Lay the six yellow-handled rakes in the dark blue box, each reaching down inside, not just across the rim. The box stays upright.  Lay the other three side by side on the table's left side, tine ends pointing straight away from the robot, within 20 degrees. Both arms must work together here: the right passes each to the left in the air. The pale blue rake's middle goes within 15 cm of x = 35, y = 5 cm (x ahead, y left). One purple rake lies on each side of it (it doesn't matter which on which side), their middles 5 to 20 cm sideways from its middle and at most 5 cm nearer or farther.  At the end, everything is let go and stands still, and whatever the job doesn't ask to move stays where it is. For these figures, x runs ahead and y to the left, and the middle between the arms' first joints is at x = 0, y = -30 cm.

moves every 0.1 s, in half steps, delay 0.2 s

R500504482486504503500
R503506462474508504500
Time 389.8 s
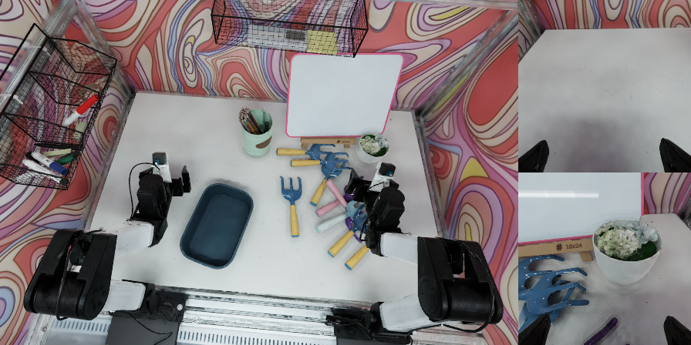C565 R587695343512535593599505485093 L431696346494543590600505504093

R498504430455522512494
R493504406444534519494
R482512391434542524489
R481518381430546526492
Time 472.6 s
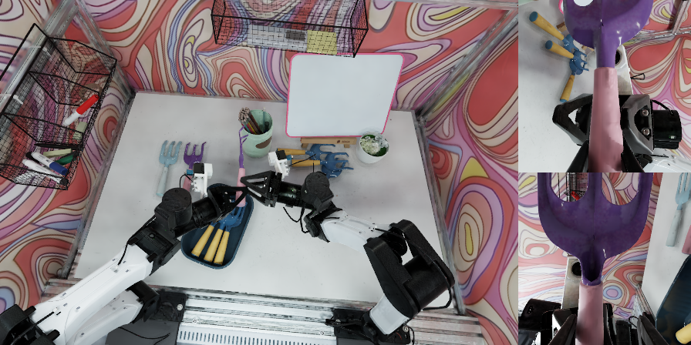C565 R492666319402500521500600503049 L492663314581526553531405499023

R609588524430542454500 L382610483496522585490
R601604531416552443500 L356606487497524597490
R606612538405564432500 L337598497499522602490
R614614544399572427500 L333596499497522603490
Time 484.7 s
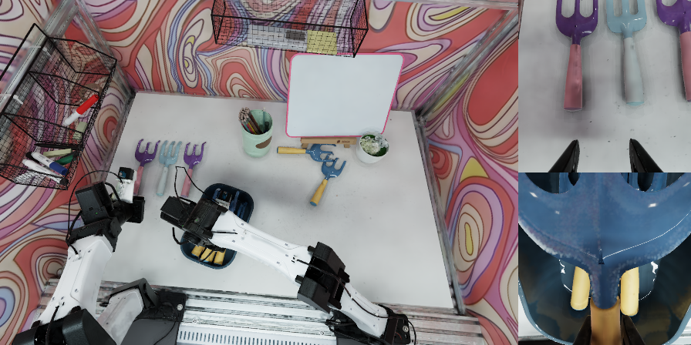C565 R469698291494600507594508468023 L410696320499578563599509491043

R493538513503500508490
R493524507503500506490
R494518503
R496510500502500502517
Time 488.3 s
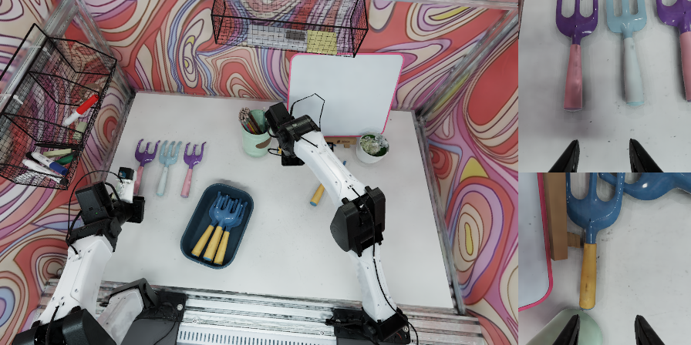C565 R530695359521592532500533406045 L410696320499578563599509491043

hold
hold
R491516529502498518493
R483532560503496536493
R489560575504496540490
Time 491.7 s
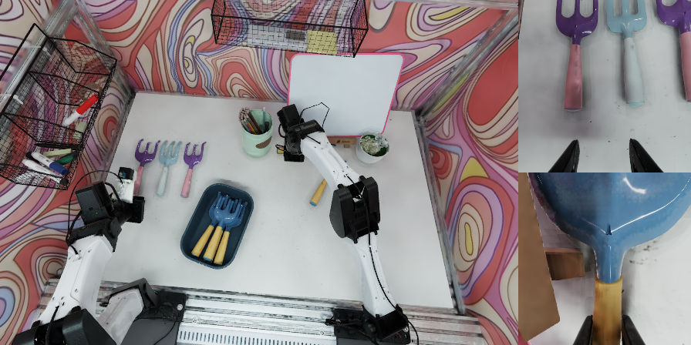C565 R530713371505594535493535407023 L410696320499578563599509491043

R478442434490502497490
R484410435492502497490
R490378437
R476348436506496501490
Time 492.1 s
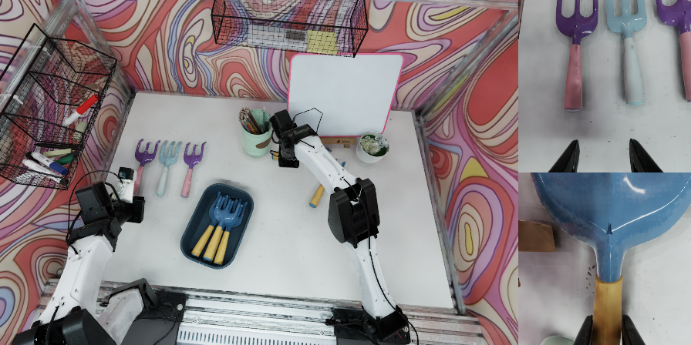C565 R526713364507595529495530405023 L410696320499578563599509491043

R460330433514490503490
R428356418520466504490
R407394404524444502490
R395442387520432496490
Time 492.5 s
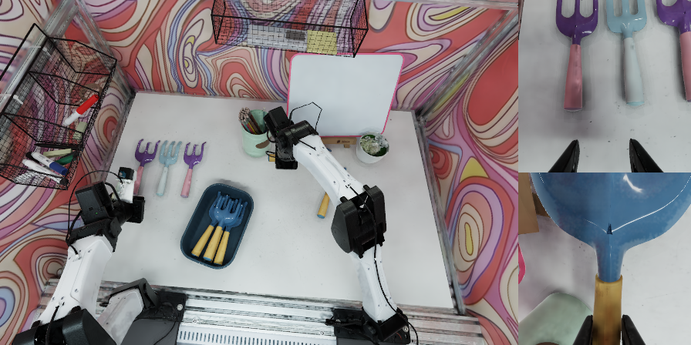C565 R519695355503595532501532405023 L410696320499578563599509491043

R385462390522428498490
R378464395524426502490
R378460393525426506490
R376450395525426510490
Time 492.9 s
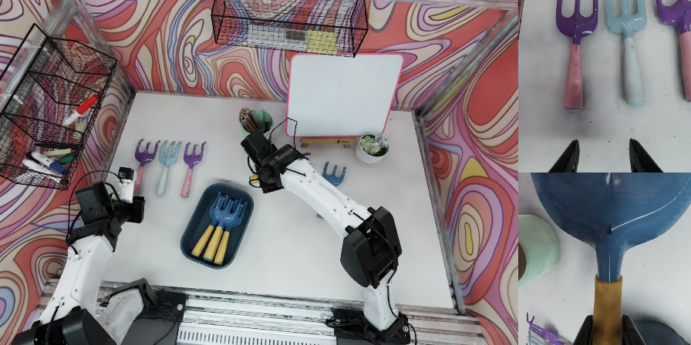C565 R503694333494594534536533413023 L410696320499578563599509491043

R374448393523424512490
R374450391523424514490
R375456387521424514490
R383458390517428514490
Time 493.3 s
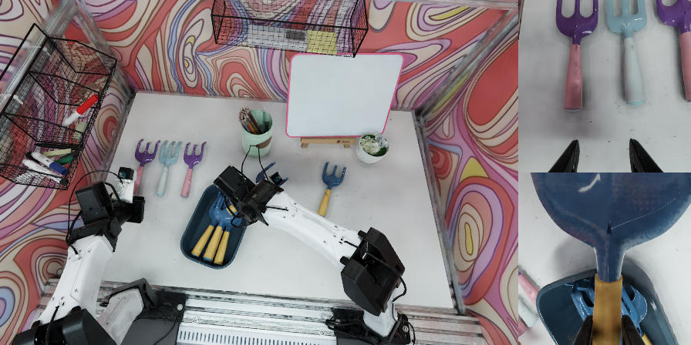C565 R484694313480592534567538436023 L410696320499578563599509491043

R388458394516432517490
R412458420513450515490
R436464442511464513490
R463466471507482511490
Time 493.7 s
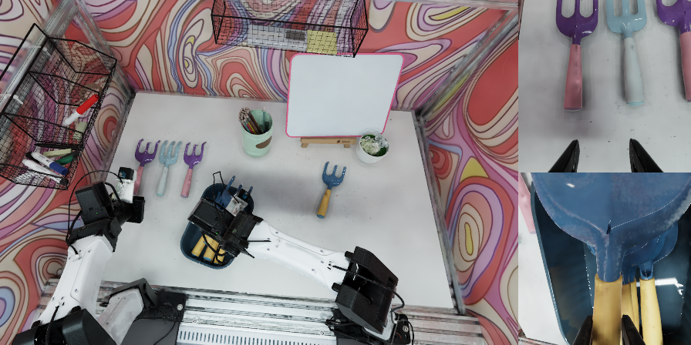C565 R468694295466590528583543465023 L410696320499578563599509491043

R477468492507490509490
R484470501505496510490
R486470503505498510490
R486470503505498510490
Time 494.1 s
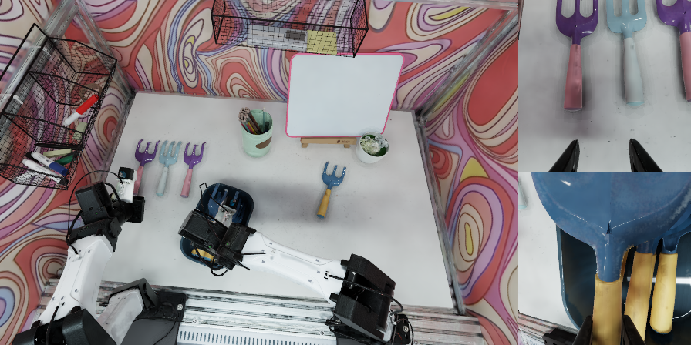C565 R465694291463589526585544472023 L410696320499578563599509491043

R486470503505498510490
R488472501505498510490
R490474501503500508490
R492476501503500506490
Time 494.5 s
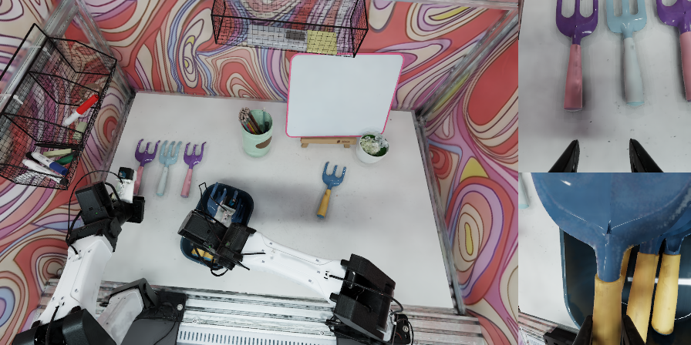C565 R464693292462588527585545472023 L410696320499578563599509491043

R496478498
R496478498
R496482500
R496488500
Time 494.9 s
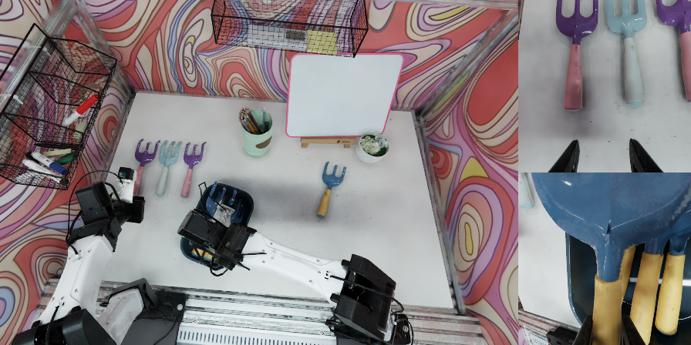C565 R463692292460588527584547473023 L410696320499578563599509491043

hold
R502504500
R504506498
R504506500
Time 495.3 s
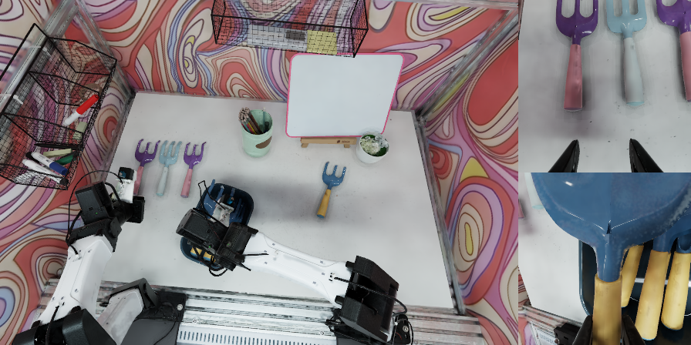C565 R462690292458586528583549473023 L410696320499578563599509491043

R504506500
R504506500
R504506500
R502506500
R502506500
R502504500
R502504500
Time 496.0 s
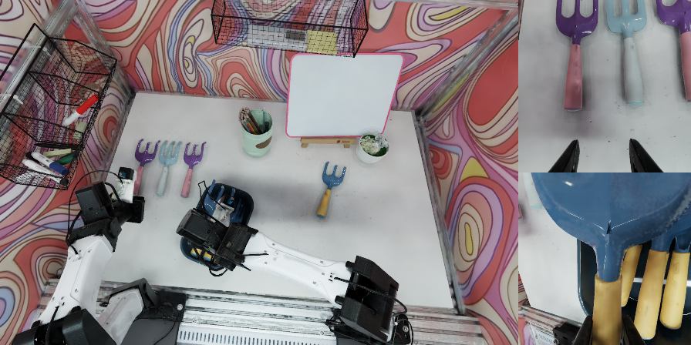C565 R463690292459587528583548473023 L410696320499578563599509491043

R502504500
R494520505502500504490
R487536509503498508490
R489562509503498506490
R495580509
R499582506500498500490
R501582506498500496490
R502572504
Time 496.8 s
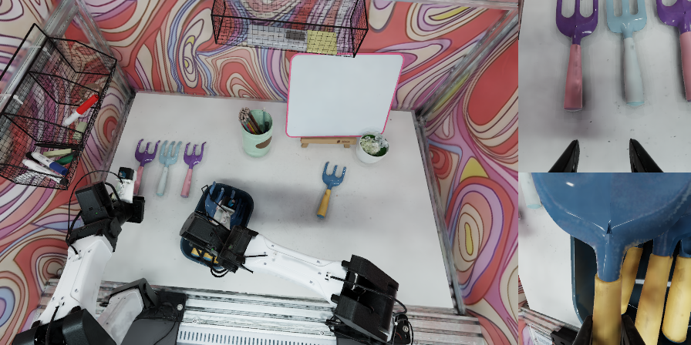C565 R462696292457585529582551474023 L410696320499578563599509491043

R502562504
R506552503498500496517
R506546503498500496517
R512544501495500492515
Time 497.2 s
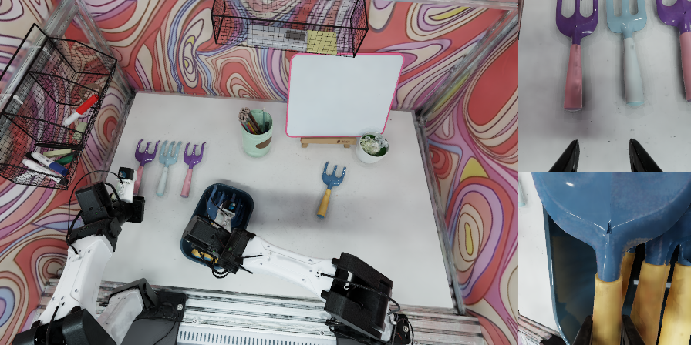C565 R462701292457586529582550474023 L410696320499578563599509491043

R520546496495498488500
R526522494493498485500
R529496491492498483500
R540460496492496483500
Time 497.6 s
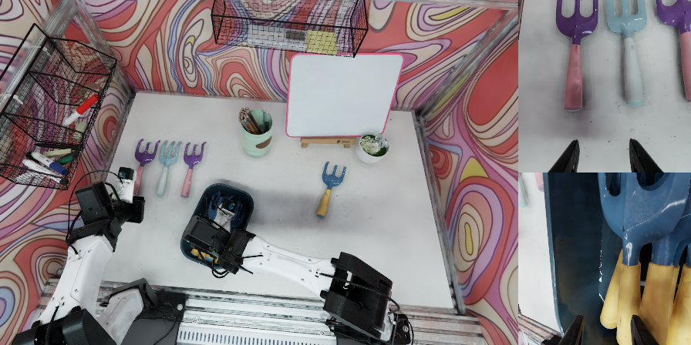C565 R462701292457585529582551474038 L410696320499578563599509491043

R549426504495494486500
R580428519493494485500
R609438532492494483500
R641474547490494477500
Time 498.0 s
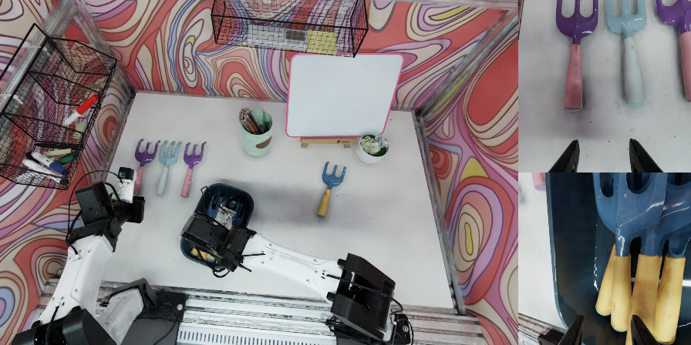C565 R466693292461588526585545474038 L410696320499578563599509491043

R659506548489492471500
R672532540485490465505
R676542534483490463505
R674536532483490467500
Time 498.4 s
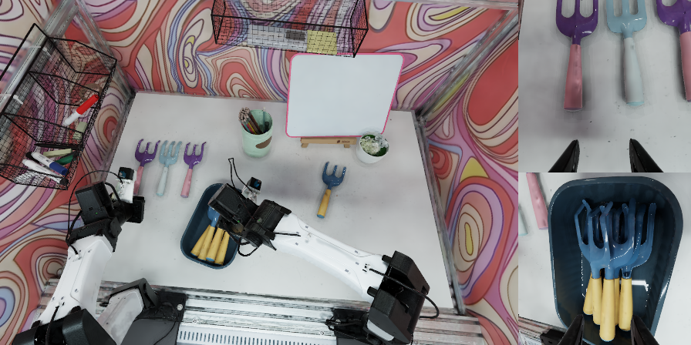C565 R488686303470592525588537471040 L410696320499578563599509491043

R672530532485488469500
R670526531485488469500
R666524533483488469500
R666528531483488469500
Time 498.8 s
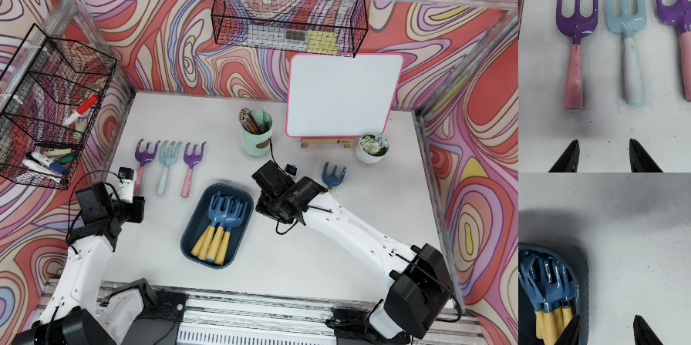C565 R515689313483596521592523467043 L410696320499578563599509491043

R668528531481490470500
R660528532483492471505
R652528534483494471505
R615528530484496477500
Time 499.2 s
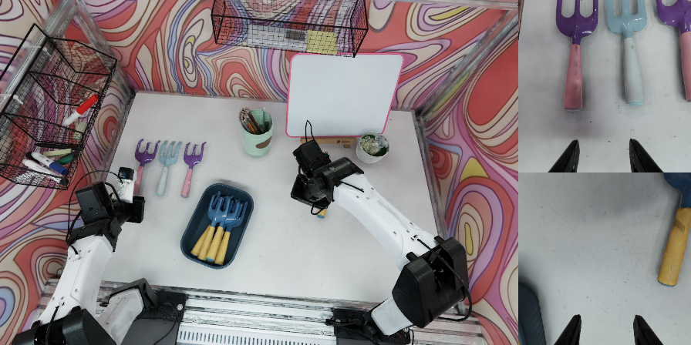C565 R540690322495599516593511465045 L410696320499578563599509491043

R584530522484498483500
R549530504487496489500
R523526492487496493500
R511524489489496493500
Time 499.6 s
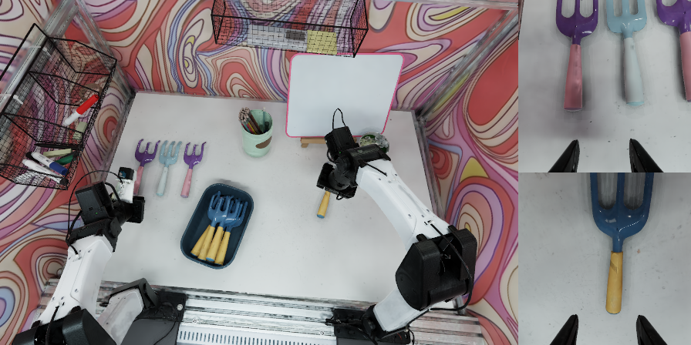C565 R556691328502599514593503462047 L410696320499578563599509491043

R511522489489496495500
R509522489489498495500
R509524489489498495500
R507522489489498495500
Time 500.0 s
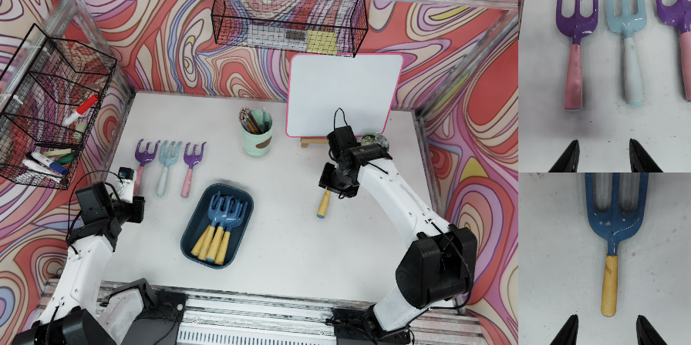C565 R556691328503599514593502464047 L410696320499578563599509491043

R507516491492500497500
R505506493
hold
hold
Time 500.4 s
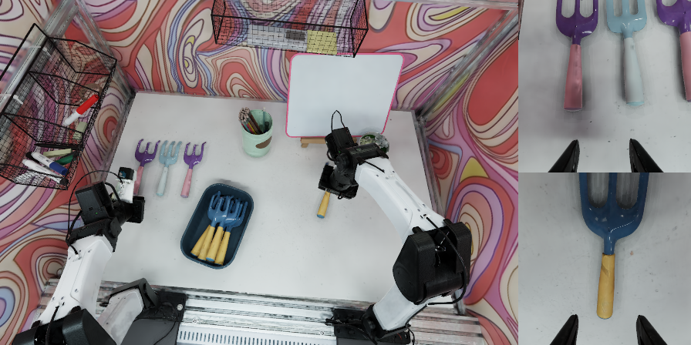C565 R557694327505599510593499464047 L410696320499578563599509491043

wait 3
R497522514506502501500
R494544527512506503500
R498576522510508503500
R501600516506510501500
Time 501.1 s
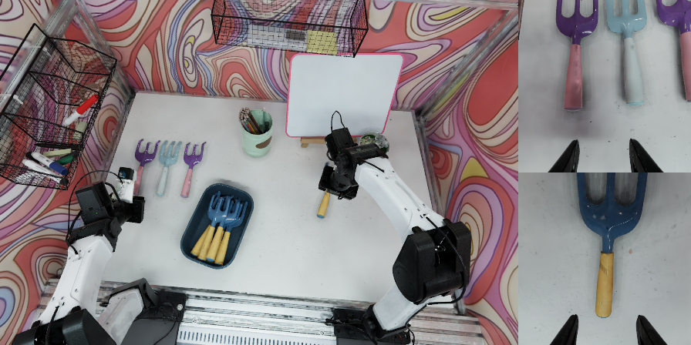C565 R557695327504599511593500464047 L410696320499578563599509491043

R503592510502508502500
R503574512502506502500
R503550512504506502500
R501538510504504502500
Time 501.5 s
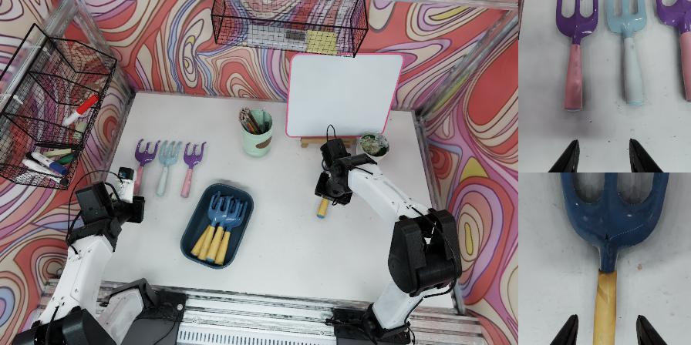C565 R557709327505599509593498463047 L410696320499578563599509491043

R502530502
R502528498
R504522496
R502516498
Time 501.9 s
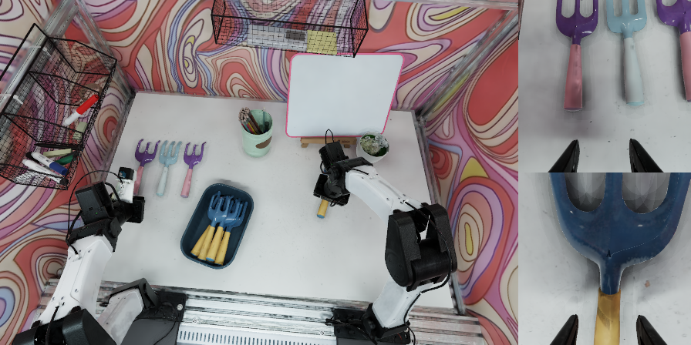C565 R557713328505599510593499462047 L410696320499578563599509491043

R502514498
R502514496
R504514496
R504514496
